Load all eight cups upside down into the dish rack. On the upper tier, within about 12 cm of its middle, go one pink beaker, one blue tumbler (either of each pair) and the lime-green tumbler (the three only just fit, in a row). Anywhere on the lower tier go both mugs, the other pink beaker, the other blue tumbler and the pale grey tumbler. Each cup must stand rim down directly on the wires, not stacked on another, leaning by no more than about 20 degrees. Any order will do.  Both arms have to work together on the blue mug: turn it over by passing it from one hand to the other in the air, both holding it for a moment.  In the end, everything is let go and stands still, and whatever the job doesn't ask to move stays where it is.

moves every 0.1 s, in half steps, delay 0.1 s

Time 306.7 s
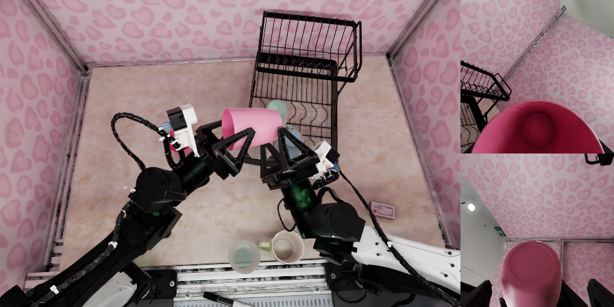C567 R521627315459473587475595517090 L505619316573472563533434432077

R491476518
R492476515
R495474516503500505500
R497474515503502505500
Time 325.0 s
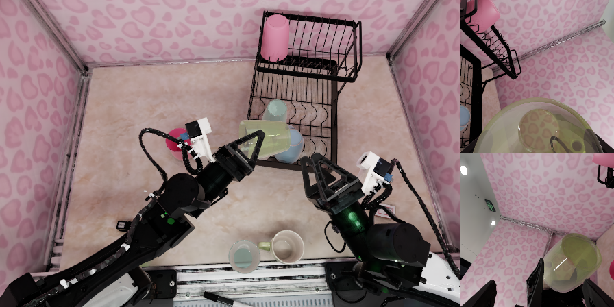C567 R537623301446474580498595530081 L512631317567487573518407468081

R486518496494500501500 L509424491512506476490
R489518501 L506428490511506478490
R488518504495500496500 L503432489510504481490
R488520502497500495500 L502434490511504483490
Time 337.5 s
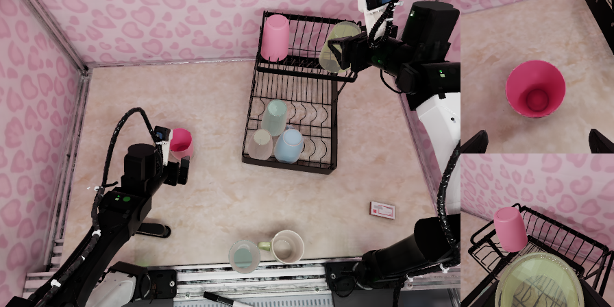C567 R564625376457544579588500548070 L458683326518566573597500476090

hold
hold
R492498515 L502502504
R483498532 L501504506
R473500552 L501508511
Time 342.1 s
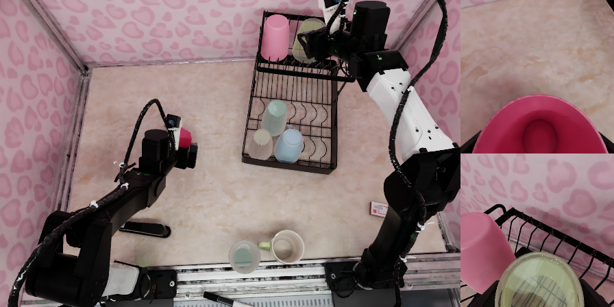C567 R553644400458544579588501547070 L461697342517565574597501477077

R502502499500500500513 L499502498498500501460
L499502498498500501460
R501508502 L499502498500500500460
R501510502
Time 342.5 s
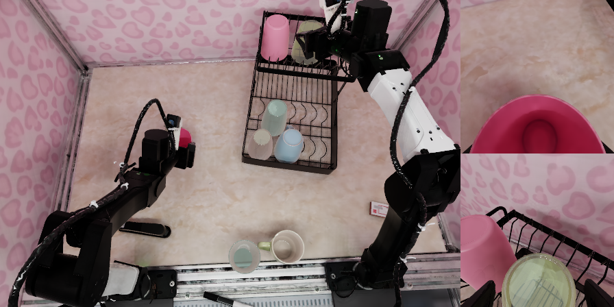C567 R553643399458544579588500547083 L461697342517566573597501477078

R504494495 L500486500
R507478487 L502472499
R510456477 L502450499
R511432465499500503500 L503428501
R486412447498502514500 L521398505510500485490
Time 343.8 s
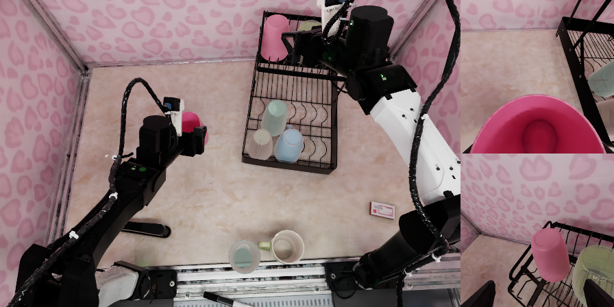C567 R536628379450534579586527543083 L473672343533554577594474477078

R450474479508512545500 L553382506525498453490
R461478482509512538500 L543394505523498458490
R457476475509510543500 L545386504524500456490
R460474467510512545500 L546378501525500453490
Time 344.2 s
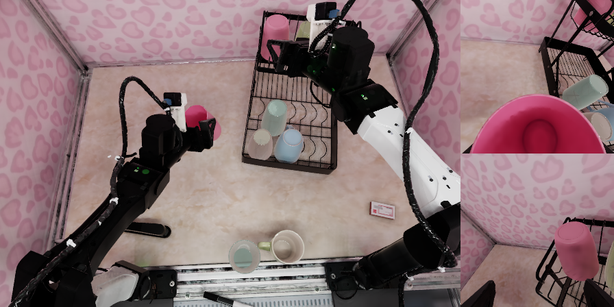C567 R529628374448524582582540541083 L480664344541544580589459477078

R468476469508512541500 L538388500523502458490
R469468458507512544500 L541378496526502455490
R474464450508512550500 L538370496526504450490
R482472457506512542500 L534384496523504458490
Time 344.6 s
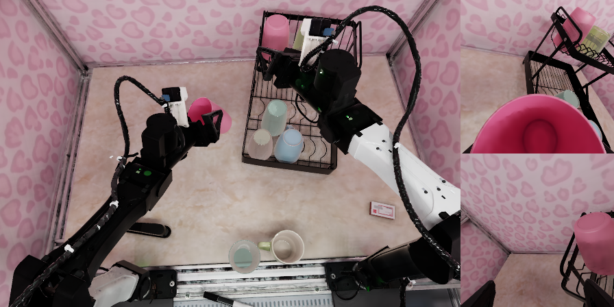C567 R523628366447513584576553539083 L485654344547532582580445475078

R484470448505510545500 L533376494525506453490
R488468443505510549500 L532370492526508450490
R494476454504510541500 L527386491523506458490
R494472446503506544500 L523382488524510456490
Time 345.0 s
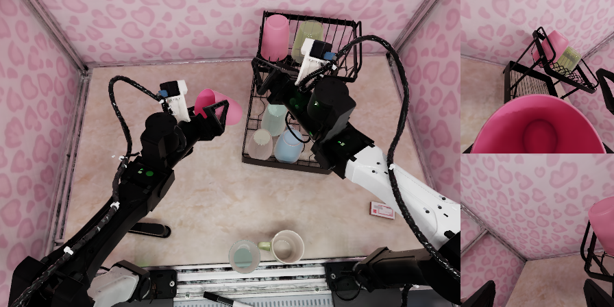C567 R519626356448502585565565539083 L490645345553519582568433471078

R501472441503506548500 L522382486525512453490
R502484447501504540500 L518396486523510458490
R503482442500502543500 L517398480523512458490
R508480437501500545500 L517402473523516458490
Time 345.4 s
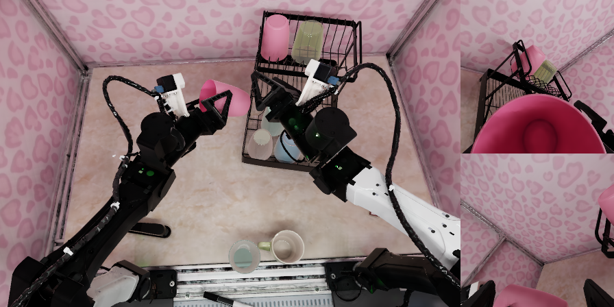C567 R518624346449492585553575539083 L492635344558505581555424465078

R510488438499498541500 L516412471521516462490
R511488431501496540500 L517420459519518463490
R516488431500494543500 L518430452517520464490
R515496429499494541500 L517438446514520466490
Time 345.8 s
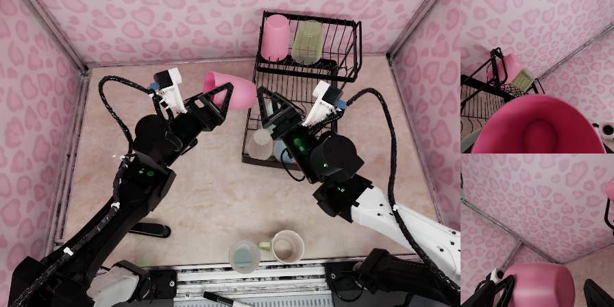C567 R520623334448482584537583541083 L495626342563491577539418458078

R516496426499492541500 L518442439514520466490
R517496425501492540500 L515440434515520468490
R517498430499490537500 L514440432515520469490
R514496454499494528500 L507446444514514475490
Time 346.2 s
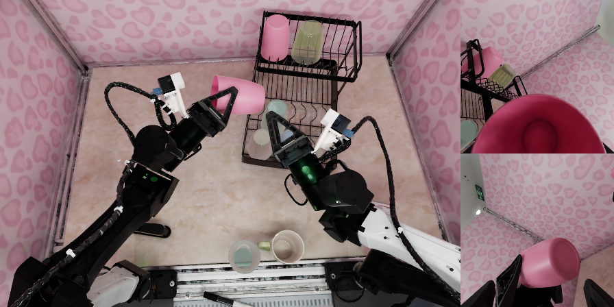C567 R522624321447472580520588544083 L499623336568481571525415454078

R511496465500496525500 L505450450513512477490
R506502468498496522500 L504458452512512480490
R503510467496494518500 L503464453510510481490
R503506471497494515500 L502466456510510484490
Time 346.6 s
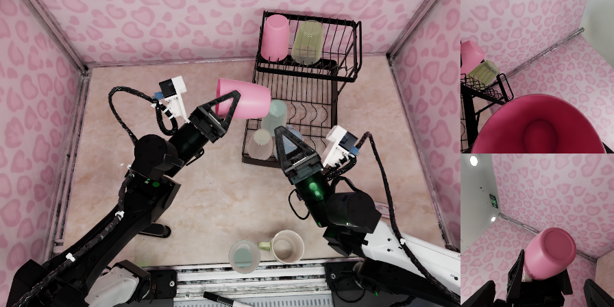C567 R524623314449465579508589545083 L501619332569474567515414451078

R504504478498496513500 L501466459509508486490
R500506482497496511500 L498468462509506486490
R497510486495496507500 L499472464510506488490
R495512487497496506500 L498474467510506488490
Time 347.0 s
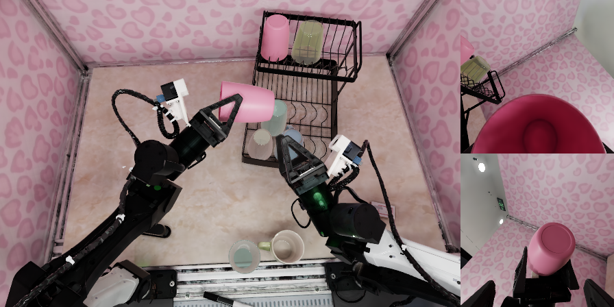C567 R525622310450461577501589546083 L502617329571471565510414450078

R497514486496496505500 L497476468508504489490
R493514488496496505500 L496476471508504489490
R495512494 L495480473507502492490
R493512499 L492480477507502492490
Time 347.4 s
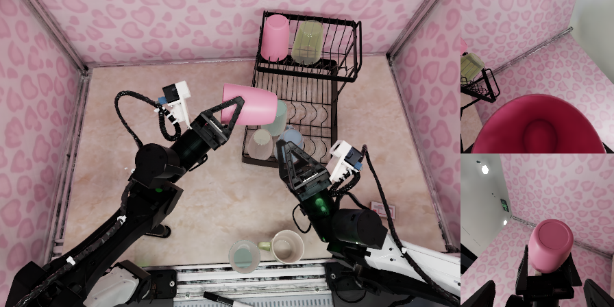C567 R526622308450459576498589546083 L503617328571469563507414449078

R492514502 L491482478508500494490
R490516503 L491482478508500494490
R488516504495498496500 L492482480508500494490
R490516503495498496500 L492482481506500495490
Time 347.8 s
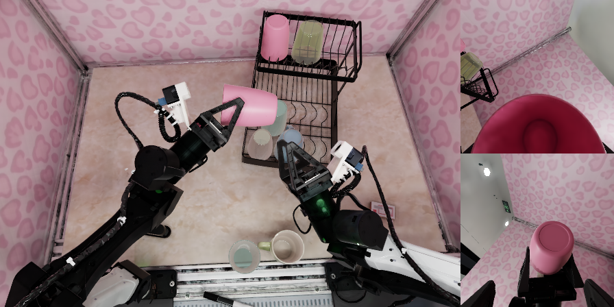C567 R526622308451459577497589546083 L503616327571468562507414449078

R490516503495498496500 L494484489504500495490
R490516503497500495500 L495494496
R490514503
R495510503 L500508504
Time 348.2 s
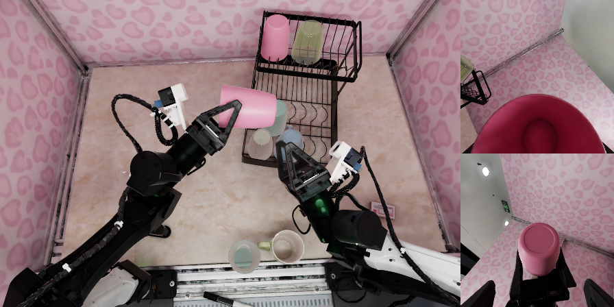C567 R525623308450460577497590544083 L502613324571464561504416446078

L500506504
L502504504
L502504504
L502504504
L502504504
L502504504
L501504502
L501504502
R496484518501498502507 L502504504
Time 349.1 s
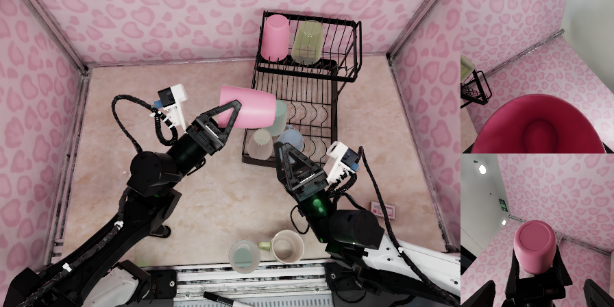C567 R525624308449461577498590544083 L502614325570464561504416446078

R491472534502496504507 L501504502
R479464545502494504505
R467456545501490506500
R462458536501488506500
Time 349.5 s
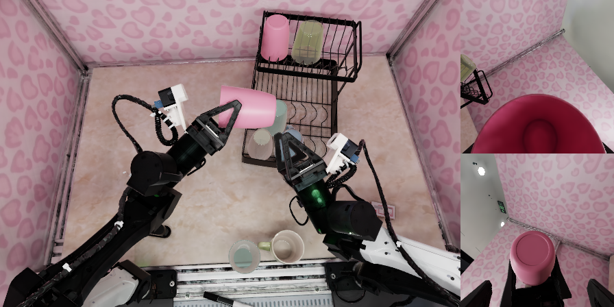C567 R524622314451462578500590544090 L502614325570465562504416446078

R464462530501490506500
R474472520500490504500
R478474518502492504500
R480474517502492504500
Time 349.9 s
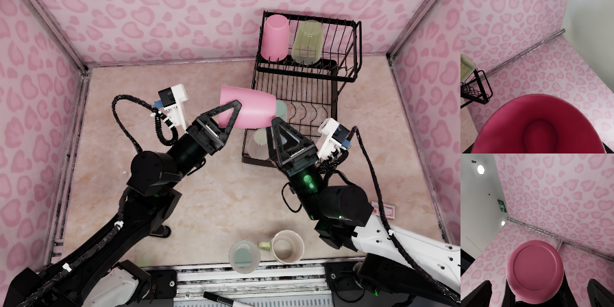C567 R520619319449462577499590544090 L502614325570465562504416447078

R481474515503494505500
R482474514501494506500
R484476513501494506500
R485472515501494506500
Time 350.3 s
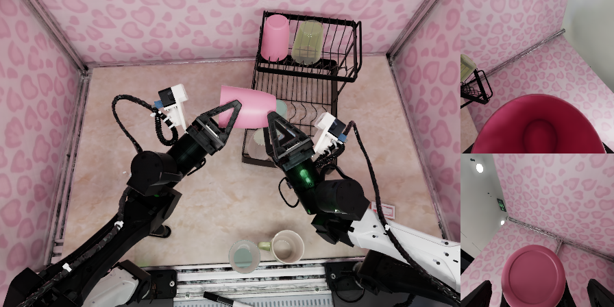C567 R518618321449462577499590544090 L502614325570465562504416447078

R485474515501494506500
R483474516501494506500
R484478513501494506500
R489480508503494505500
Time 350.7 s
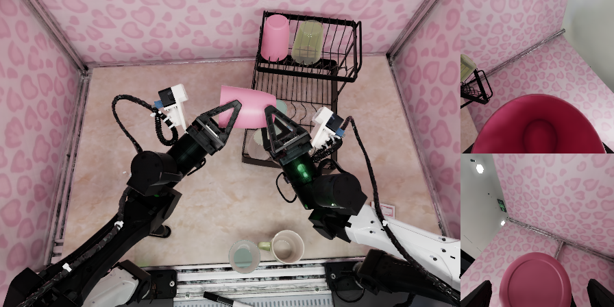C567 R517617323449462577498590544090 L502614325570465562504416447078

R493482504503494505500
R495480503503494505500
R494480501501496506500
R494480501501496506500
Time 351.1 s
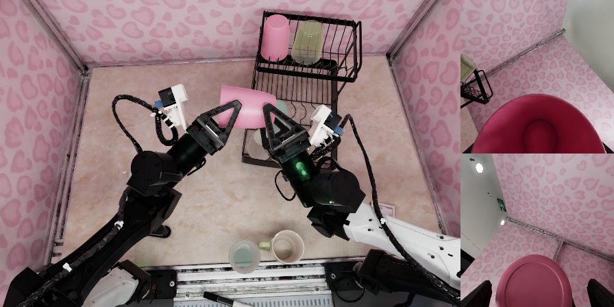C567 R516616323448462577498590544090 L502614325570465562504416447078

R494484501500496504500
R496492500
hold
hold
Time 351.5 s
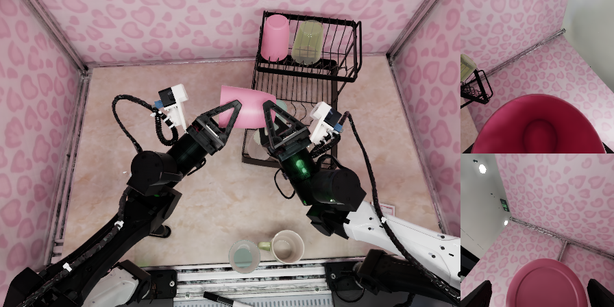C567 R516614323448460576495590544090 L502614325570465562504416447078

hold
R501500502500500500460
R501498502502500499460
R500498500503500501460
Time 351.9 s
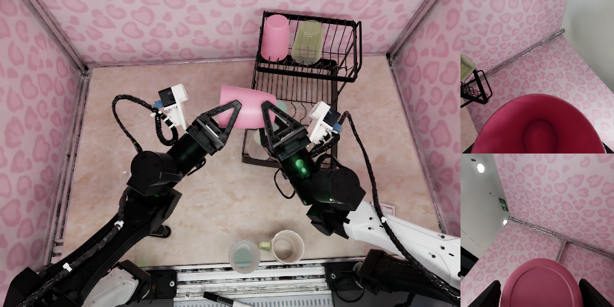C567 R515615324447461576496590543068 L502614325570464561504416446078

R501494497503500501460
R502494499503500501460
R502494499503500501460
R501494497
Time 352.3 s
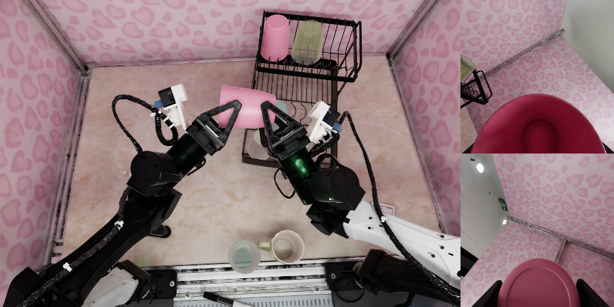C567 R515615324447461576496590543068 L502614325570464561504416446078

R501494497
R501496497
R501496497
R501496497
R501496497
R503496496
R501496497
R501496497
R502496499
R502496499
R502496499
R502496499
R502496499 L501502502500500500514
R502496499 L501502502500500500514
R502496499 L501502502498500501513
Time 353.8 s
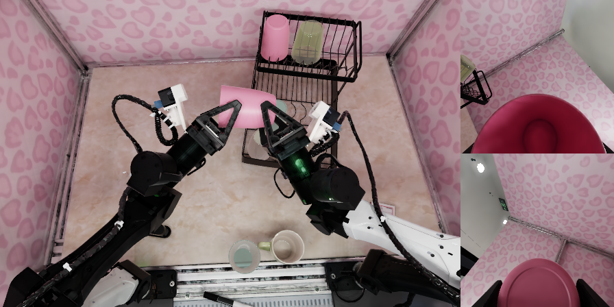C567 R515614323447459575495589545068 L502614325571465562505416447090

hold
R501504502
R501504502
R501504502 L491504491
R501504502 L480508483
R500504500 L466516470
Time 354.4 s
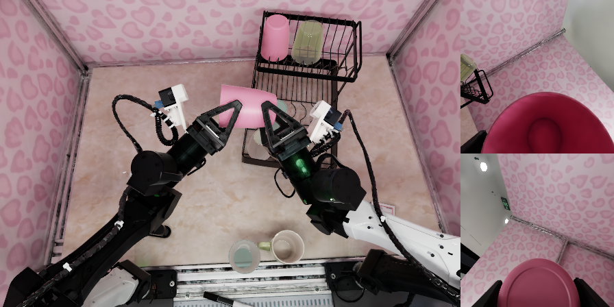C567 R515614323447459575496589545068 L502615325571465562505415447090

L456520460
R509502504499502498490 L449526450503502501500
R515500508 L447528442504502503500
R541508517505506484490 L457532435506504515500
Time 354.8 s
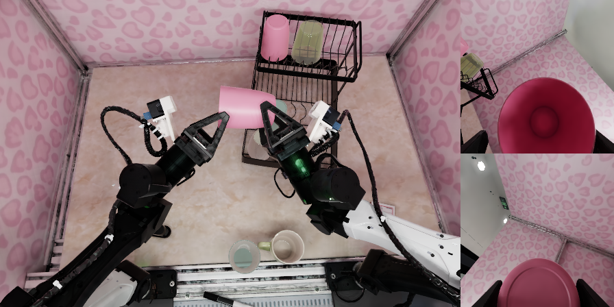C567 R516615324447461575496590544068 L494619319570467563507415448090

R563514526508508473490 L467532429508506523500
R565522525509508466490 L480528436510506528500
R560540520506506456490 L491544439510508536500
R550560519504502448490 L500562444507508539500
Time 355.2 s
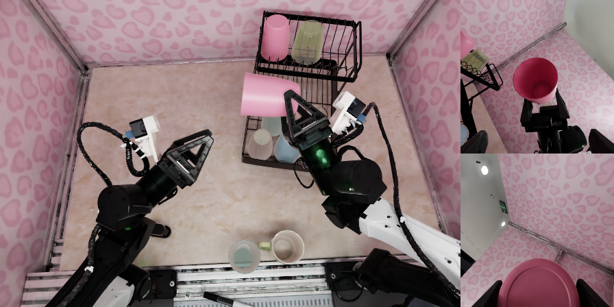C567 R529612329450460577506587550068 L489621309574471561514418444090

R538566516501502450490 L503562453505506536500
R536568517499502446490 L511566451507508539500
R536572517496500441490 L518570448509510543500
R535576520495500435490 L528576442511514546500
